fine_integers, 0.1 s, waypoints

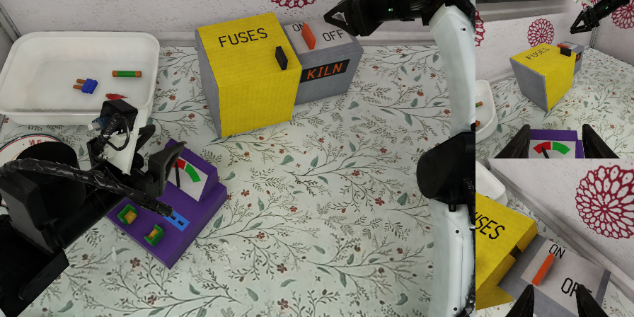R 604 -194 230, 55 59 -58, 73 -69 -1, 40. L 299 113 251, 79 -55 -27, -58 -82 0, 49. Camera 15 5 708, 49 -1 -87, -1 -100 0
60444,-19429,23019,-23056,-9918,-11784,3951,29874,11268,25145,21395,-6788,16310,4927

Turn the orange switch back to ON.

59683,-20037,24595,-22896,-9954,-12021,4024,29849,11232,25129,21354,-6777,16276,4958
